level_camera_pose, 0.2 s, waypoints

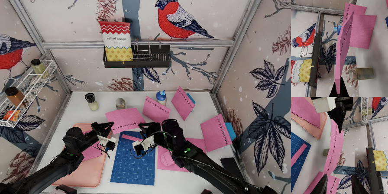R -29 617 357, -76 31 58, -11 -93 36, 41. L -184 656 409, 70 10 70, -1 99 -13, 2. Camera 875, -1 74 67, 100 2 0
R493654339424531558489407536041 L454664352570510570499599487002

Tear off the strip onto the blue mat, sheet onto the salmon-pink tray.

R493654339424531557489407536042 L454665352571511570499599486000
